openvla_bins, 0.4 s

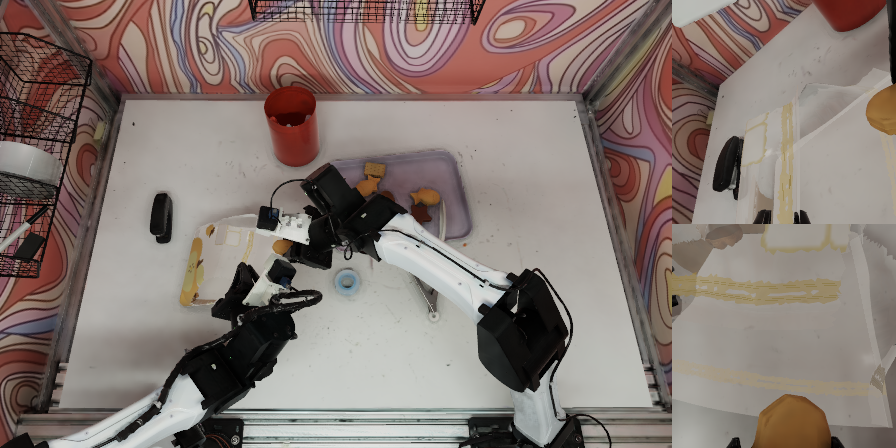R -87 47 843, -66 29 69, 7 -90 44, 40. L -161 81 800, -21 -72 66, 74 33 59, 12. Camera 906, 0 -39 -92

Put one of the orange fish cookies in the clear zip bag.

99 138 141 129 128 128 101 128 128 128 128 128 128 0
